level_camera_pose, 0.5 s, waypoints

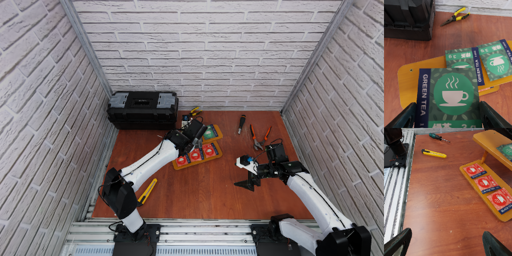R 203 746 321, -80 58 15, 19 1 98, 89. L -21 708 480, -3 75 66, 100 -2 7, 77. Camera 931, 0 79 61, 100 0 0
R551687330420558515519501598089 L495677370497575566600498507077

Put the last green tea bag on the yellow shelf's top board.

L486683376480577561595501530072
